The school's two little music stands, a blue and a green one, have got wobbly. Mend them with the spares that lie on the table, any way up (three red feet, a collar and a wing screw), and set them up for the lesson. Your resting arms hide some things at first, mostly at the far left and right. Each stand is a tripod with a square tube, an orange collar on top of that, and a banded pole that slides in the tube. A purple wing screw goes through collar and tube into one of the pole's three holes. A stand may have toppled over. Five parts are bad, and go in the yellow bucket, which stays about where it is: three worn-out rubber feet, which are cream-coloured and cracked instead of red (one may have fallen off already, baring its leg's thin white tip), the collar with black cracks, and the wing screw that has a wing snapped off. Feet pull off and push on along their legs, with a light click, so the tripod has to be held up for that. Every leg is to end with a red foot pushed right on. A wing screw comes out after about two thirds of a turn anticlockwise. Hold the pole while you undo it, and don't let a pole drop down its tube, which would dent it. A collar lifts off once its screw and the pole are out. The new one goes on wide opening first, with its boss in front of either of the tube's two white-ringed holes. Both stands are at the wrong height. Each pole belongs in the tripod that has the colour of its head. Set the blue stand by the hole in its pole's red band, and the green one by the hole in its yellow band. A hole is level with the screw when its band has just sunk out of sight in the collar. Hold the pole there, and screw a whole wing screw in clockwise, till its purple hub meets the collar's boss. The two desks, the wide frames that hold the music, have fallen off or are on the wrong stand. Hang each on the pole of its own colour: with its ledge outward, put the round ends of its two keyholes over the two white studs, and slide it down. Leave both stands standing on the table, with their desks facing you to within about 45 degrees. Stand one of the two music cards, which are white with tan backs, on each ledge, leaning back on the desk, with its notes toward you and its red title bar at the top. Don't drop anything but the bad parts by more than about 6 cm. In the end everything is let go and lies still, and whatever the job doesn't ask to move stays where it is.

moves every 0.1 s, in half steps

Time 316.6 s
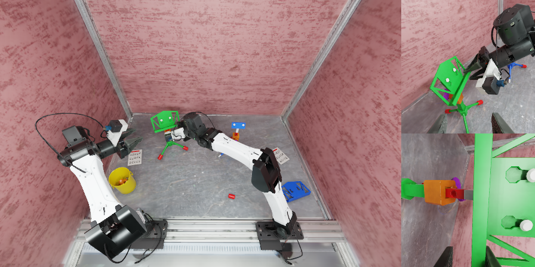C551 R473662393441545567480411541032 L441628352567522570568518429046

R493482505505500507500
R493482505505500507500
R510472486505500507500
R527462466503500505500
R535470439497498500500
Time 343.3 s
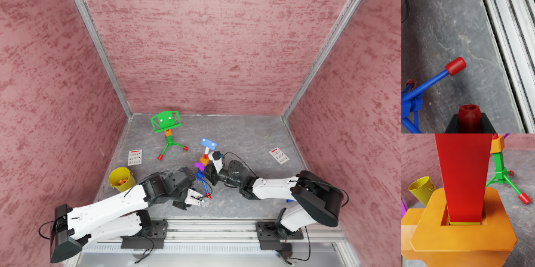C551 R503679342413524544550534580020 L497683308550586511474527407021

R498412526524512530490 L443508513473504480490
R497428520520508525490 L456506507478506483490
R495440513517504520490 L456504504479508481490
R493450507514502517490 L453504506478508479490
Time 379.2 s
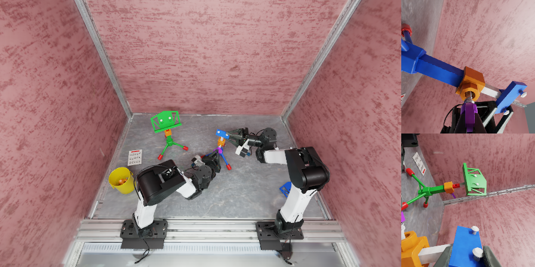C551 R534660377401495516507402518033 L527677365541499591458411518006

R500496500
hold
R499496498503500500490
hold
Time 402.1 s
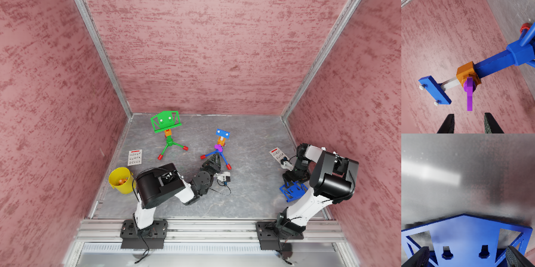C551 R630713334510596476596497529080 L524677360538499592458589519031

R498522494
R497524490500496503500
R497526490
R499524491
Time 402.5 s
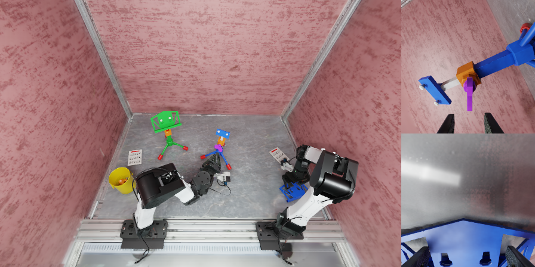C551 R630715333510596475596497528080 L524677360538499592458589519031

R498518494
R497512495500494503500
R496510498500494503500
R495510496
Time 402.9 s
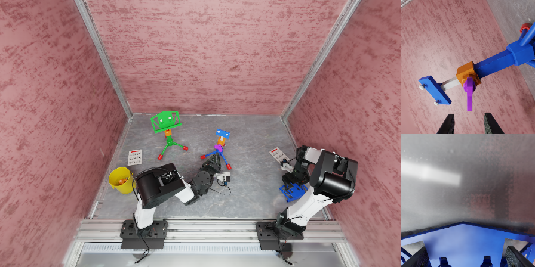C551 R630716333510596475596497528080 L524677360538499592458589519031

R495508496
R495508496
R496504498
hold
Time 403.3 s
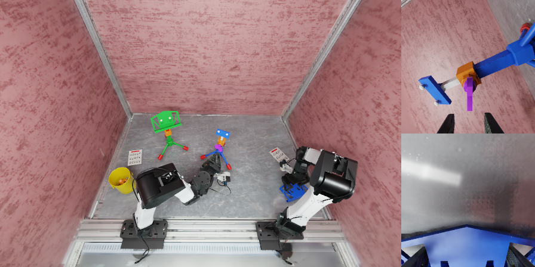C551 R630717332509596475595498530080 L524677360538499592458589519031

hold
R500500500500500500485
R500500500499500498485
R499500498499500498491
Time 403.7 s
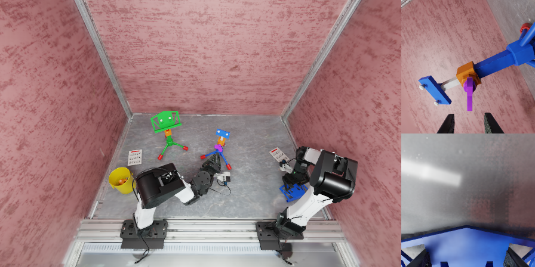C551 R630717332509597476595498531072 L524677360538499592458589519031

R499500498499500498493
R500500497499502498493
R500500497500502500494
R500500497500502500504
R500500497500500500490
hold
R499500498500500500504
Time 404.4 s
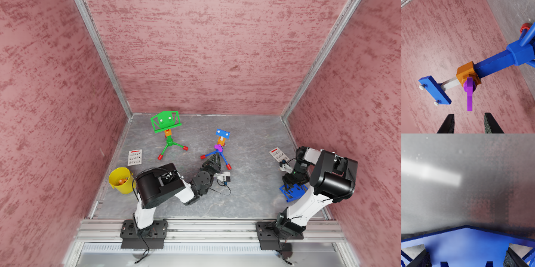C551 R630717332509597476595498531071 L524677360538499592458589519031

R494472495497502502490 L493498497496506498500
R489442488496502505460 L487496492492510499500
R468424486498500514460 L483496490490514497500
R452410495505500521460 L487498492489514498500
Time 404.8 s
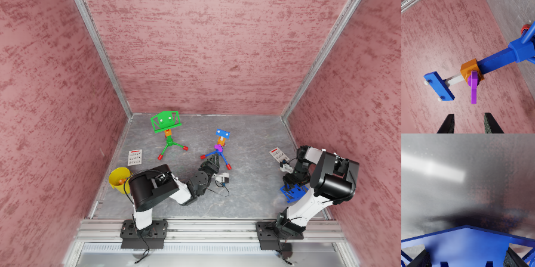C551 R628712330506596473595503530071 L522675358542500591460590519031

R437412498508500526490 L489508495487512499500
R423420495510498532490 L488514494487514502500
R413426495511496536490 L487514492486516500500
R414430497512496538490 L487512492486516500500
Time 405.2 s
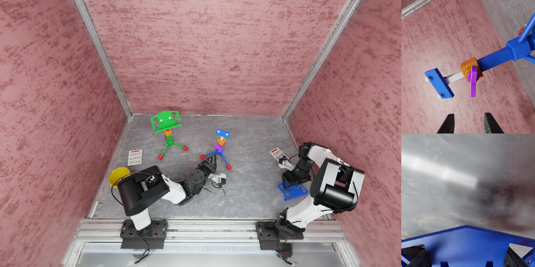C551 R618703329493597477594514530071 L519674357547504588461590517031

R414428500514496537490 L481508487482518498506
R411428499515494538490 L477508482477522499506
R412428501515494536490 L473510480477524499500
R411426499517494537490 L471508479474526498500
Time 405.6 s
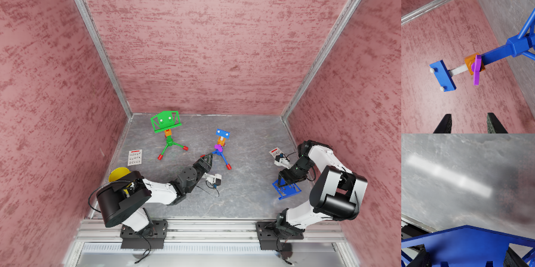C551 R606695328477596482591527532071 L515671355555507583465593515037

R410424500518496539490 L469512478472526498500
R414426500517496537490 L471512476472526498500
R411426499518494539490 L475512476473524497500
R410424500518494539490 L478518476473524497500
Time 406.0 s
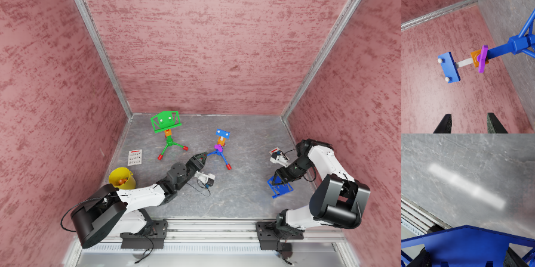C551 R595688327463592487585540536071 L508666353563511577471595511037

R412426501518494539490 L479522478474522498500
R410422500518496539490 L479518478474522498506
R410420500519496541490 L480516475474524498506
R412422501518498539490 L482516474474522498500
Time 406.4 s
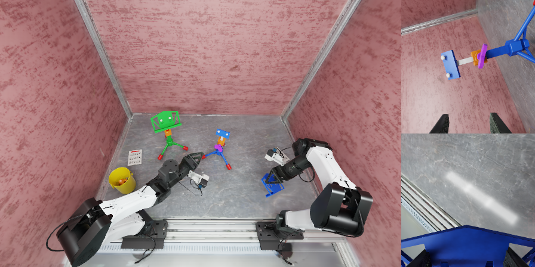C551 R583680327449585491576550542071 L504665351569514571474596506042

R411420502519498541490 L479514471473526497500
R409420503520498542490 L478512469470528496500
R413420502519500541490 L478508469470528496500
R412418503520500542490 L477498465470530492500
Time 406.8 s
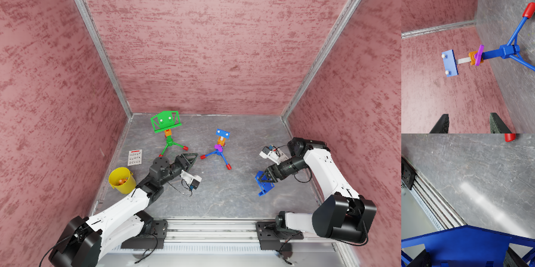C551 R571673326436577494566558548071 L498664348575518563477597499042

R410416505520500542490 L478484462470532489500
R415418508522498541490 L477474465472532488500
R415418511523498543490 L486470463472530485500
R413416512526498543490 L492472461470530485500
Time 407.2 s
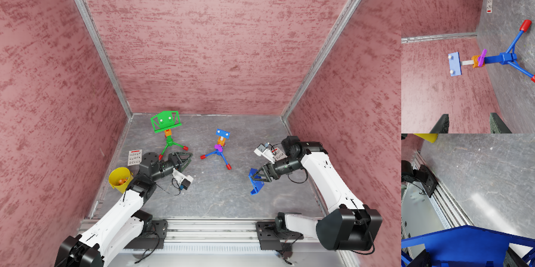C551 R559665325425566497555564554071 L493660344582519554483598492042

R415416511526498543490 L496476463470526485500
R414414510524498544490 L501474463471524484500
R414416507521498544490 L510474461470522482500
R420418508520498542490 L511476463471520484500
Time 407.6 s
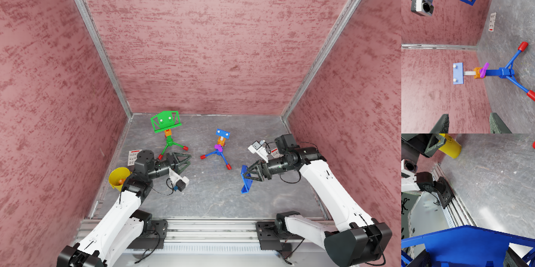C551 R547657324416554501543567561071 L492656340588517544489598483042

R420414505520498542490 L517472461469520480500
R419408506520498545490 L523468457467520477500
R437418508517498537490 L520474466472516481500
R437412508518498539490 L524472461471518479500
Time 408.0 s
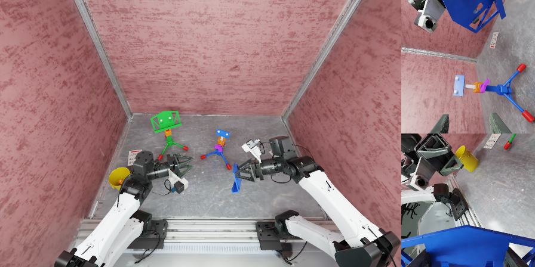C551 R537651324409542502534570563071 L495653334593514535497596472042

R433406506519498541490 L528472456468520479500
R421406492518496543490 L534470447464522474500
R419402489517498544490 L536472443462524473500
R417402493515500546490 L532478445459522473500
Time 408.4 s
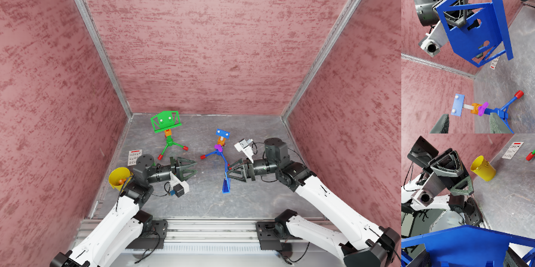C551 R525646320404529498521574564071 L500648326597506523504591460042

R421402495512500545490 L530478452458520476500
R438410502513502540490 L522482465466514480500
R463422509514504530490 L520484469467512481500
R484434512515506524490 L519488472467512484500
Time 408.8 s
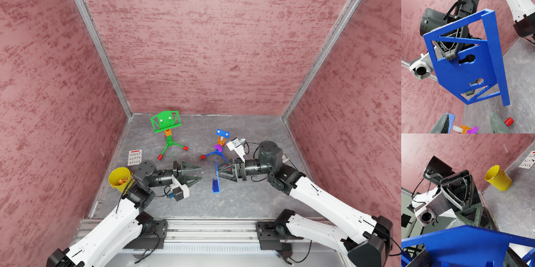C551 R516641319402518497512576563071 L504645318599498512508584446042

R493442507515504518490 L519492475467512484500
R495448503514502517490 L514494488475506488500
R497454502515502514490 L510496493479504491500
R496456501515502514490 L511498495480502492500
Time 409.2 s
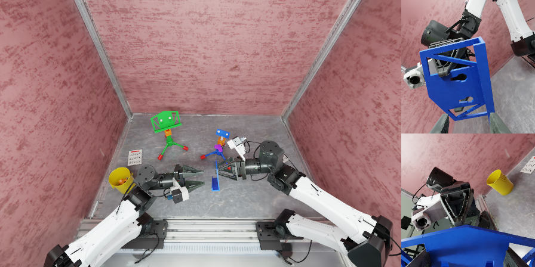C551 R516639320401515498511576564071 L506643313600493506510578438042

R496460501514500512490 L511500495479502495500
R497464500512500511490 L511504495479502495500
R500472500509500509490 L510504497480502497500
R502478499506500505490 L511504495480502497500
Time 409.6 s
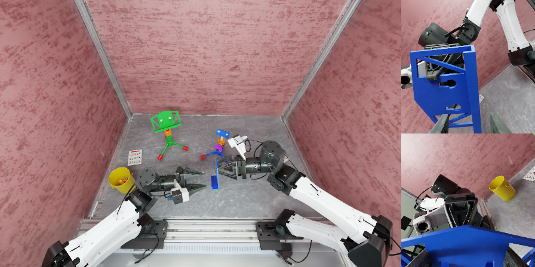C551 R515636320401512499508574567071 L507643310599490503509573432042

R502484499 L509504499483502497500
R502490499 L508506504486500498500
R502494499 L504508509490498500500
L505508511493496500500
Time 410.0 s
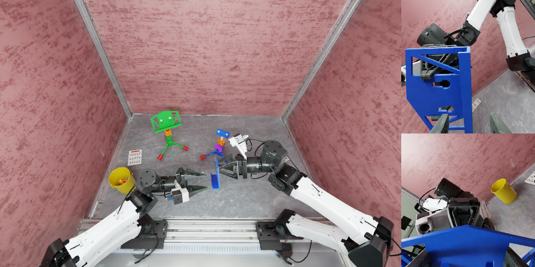C551 R516634320401510499507573568071 L508642309599489501509570429042

L503508510494496502500
L503508510494496502500
L503510510494496502500
R500504500 L503508508
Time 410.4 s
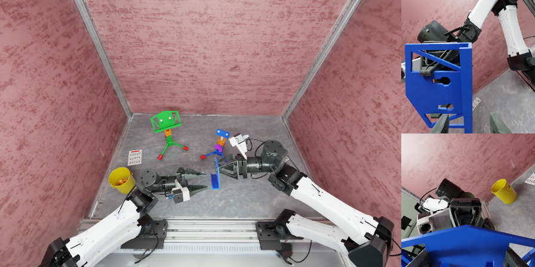C551 R516634320400510499507572569071 L508643310599489503510569428042

L501506504
hold
hold
hold
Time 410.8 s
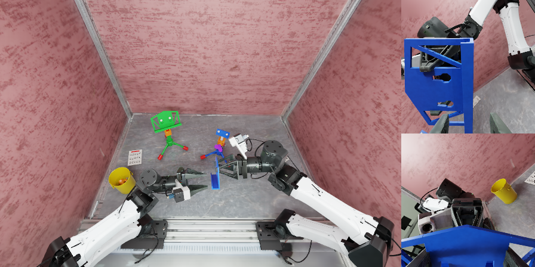C551 R516634320401510499507573568071 L509644311599489504510568427042

hold
hold
hold
L511496502
L522494504
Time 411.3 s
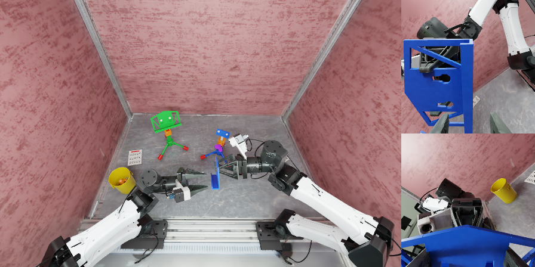C551 R516634320401510499507573568071 L509644310599490503509567427042

L521492505
L520484508
L519472509508496494500
L519466506511498495500
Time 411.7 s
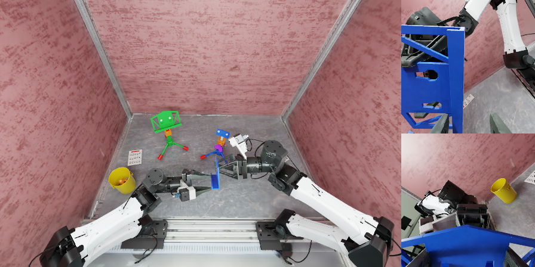C551 R516634320401510499507573568071 L513647310600493503507565424042

L513464505511498495500
L513466505511498495500
L515470504509498496500
L520472503509500496500
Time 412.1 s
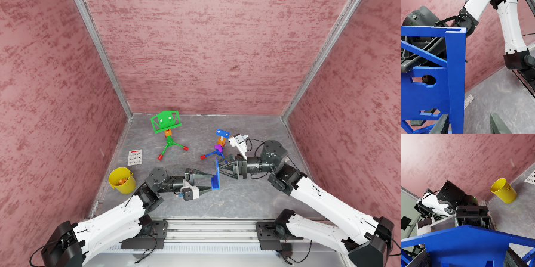C551 R516634320401510499507573568071 L515647311600494503506564424042

L518470505511500495500
L511470505511500495500
L505468504510498493500
L502466503510498493500
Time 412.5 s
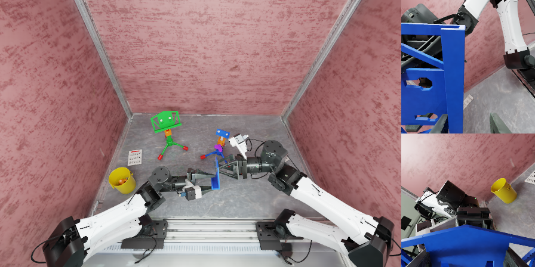C551 R516634320401510499507573568071 L517647311600494503506564424042

L504466502510500493500
L501468502510500493500
L501474502508500494500
L500488500506500498500
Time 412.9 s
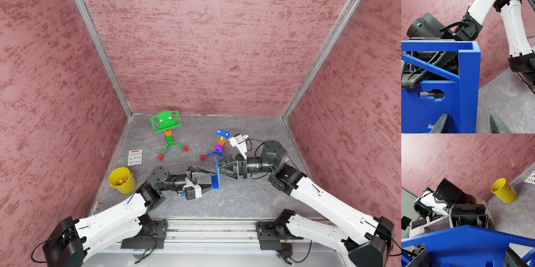C551 R516634320401510499507573568071 L517643311600491503508567426042

L500496500
hold
hold
hold
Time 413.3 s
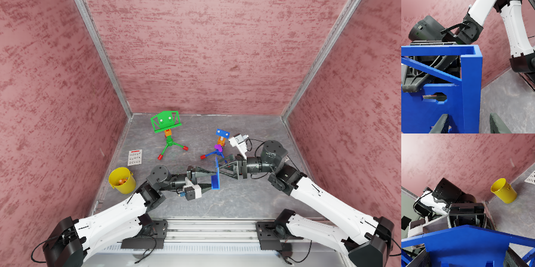C551 R516634320401510499507573568071 L517643311600491503508568427042

hold
hold
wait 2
L500502500498500501464
L502502499500500500464
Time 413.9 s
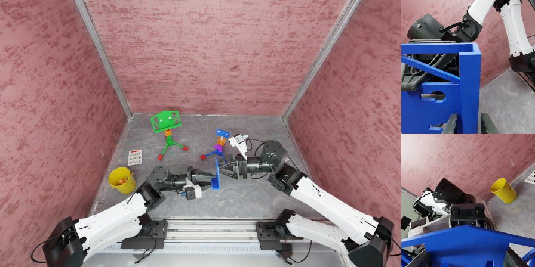C551 R516634320401510499507573568071 L517643312600492503508568427018

L502500499500500500482
hold
hold
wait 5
R500500500500500500515 L500498500499500498489
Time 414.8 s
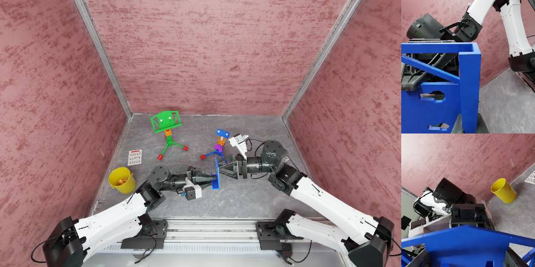C551 R516634320401510499507573568071 L517643311600492503508568427011

R500500500500500500515
R500500500500500500514
hold
hold
hold
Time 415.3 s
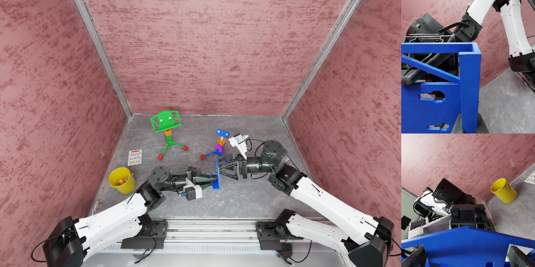C551 R516634320401510499507573568085 L517643311600492503508568427011

R528502498497498500500
R557502494496496498500
R581502494493504497500
R592508489491512494500
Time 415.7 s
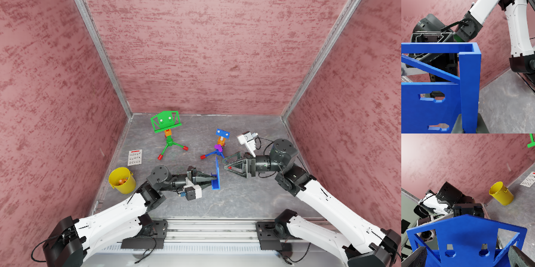C551 R524631321400509504509572568085 L517643311600491503508568427011

R570520485490508493500
R568522486490518493500 L501510512500496507490
R570522492490526493500 L505516524502490513490
R557522494491524494500 L505516524502488513490
